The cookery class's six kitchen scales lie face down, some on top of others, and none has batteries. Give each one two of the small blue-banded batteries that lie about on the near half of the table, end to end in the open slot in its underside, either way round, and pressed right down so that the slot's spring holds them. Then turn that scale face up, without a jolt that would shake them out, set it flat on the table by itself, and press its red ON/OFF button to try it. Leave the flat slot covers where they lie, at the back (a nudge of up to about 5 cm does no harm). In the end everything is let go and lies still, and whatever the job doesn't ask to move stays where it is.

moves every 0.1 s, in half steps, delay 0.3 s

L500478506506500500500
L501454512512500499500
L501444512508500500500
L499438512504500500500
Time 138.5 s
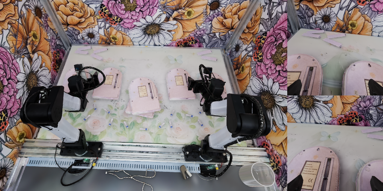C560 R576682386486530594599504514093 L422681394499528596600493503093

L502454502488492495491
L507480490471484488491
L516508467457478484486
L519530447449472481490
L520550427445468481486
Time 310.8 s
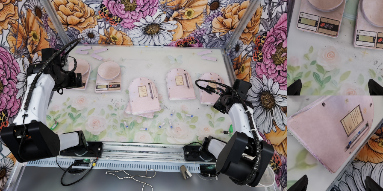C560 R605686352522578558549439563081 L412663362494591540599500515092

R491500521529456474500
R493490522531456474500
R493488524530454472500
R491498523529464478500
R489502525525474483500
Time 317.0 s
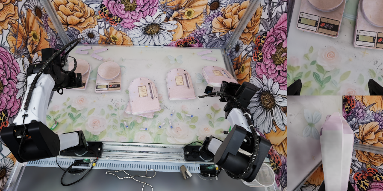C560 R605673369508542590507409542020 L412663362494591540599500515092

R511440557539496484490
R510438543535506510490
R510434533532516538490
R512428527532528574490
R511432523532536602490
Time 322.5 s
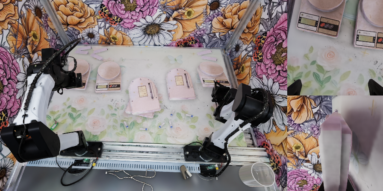C560 R604690380503527596497596473020 L412663362494591540599500515092

R504496500
R504496500
R500498502
R500496502
hold
R502502502502500498490
R500508502504498496490
R500516502
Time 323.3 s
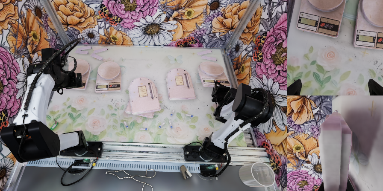C560 R604690381504527596497596473020 L412663362494591540599500515092

R498530500
R498538498496500500490
R498536496
R498530496
R498528494496500500490
R496528494494498502490
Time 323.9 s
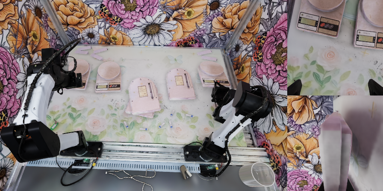C560 R605692381504525597498597475020 L412663362494591540599500515092

R496528494492498502490
R496534494488498503490
R496538496486500505490
R496542498482500505514
R494546498478500505506
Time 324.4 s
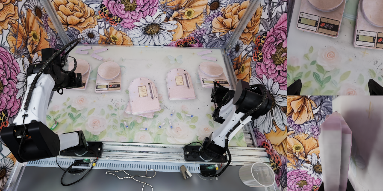C560 R605693381504524597498597476020 L412663362494591540599500515092

R494548500476500505517
R490558497470500508509
R488562497466498508522
R488562497464498508516
R490560497468498506524
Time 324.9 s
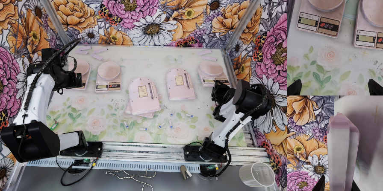C560 R606692384505524597499597476034 L412663362494591540599500515092

R490558497470500504517
R490560493472500504509
R487562487472500506515
R489560485474500505514
R489560481474500505516
